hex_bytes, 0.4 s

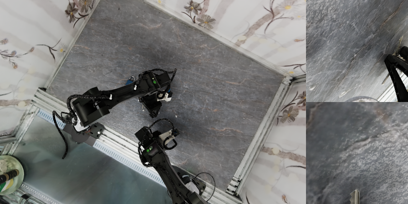R 46 906 -143, 22 97 11, 49 -1 -87, 29. L 10 853 -13, 17 71 -68, 49 -66 -57, 31. Camera 920, 1 100 5, 100 -1 0

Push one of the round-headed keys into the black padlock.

7F180A80C800800800B17800800800800800800CCF
